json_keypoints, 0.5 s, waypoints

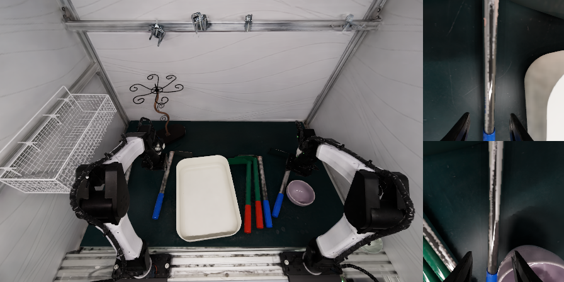R 344 -321 90, 16 0 -99, -46 -88 -8, 45. L 369 287 90, 13 -15 -98, -9 -99 14, 44. Camera -58 61 794, 64 -1 -77, -2 -100 0
{"right": {"points": [324.1, -321.7, 208.3, 358.8, -292.5, 92.5, 328.8, -350.1, 87.3]}, "left": {"points": [353.9, 305.3, 208.2, 366.3, 255.8, 94.9, 372.2, 319.1, 86.1]}}

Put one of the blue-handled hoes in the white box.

{"right": {"points": [335.1, -323.9, 175.8, 373.0, -295.5, 61.0, 342.0, -351.6, 54.9]}, "left": {"points": [363.8, 304.6, 174.6, 378.4, 253.6, 62.2, 383.8, 316.9, 52.6]}}
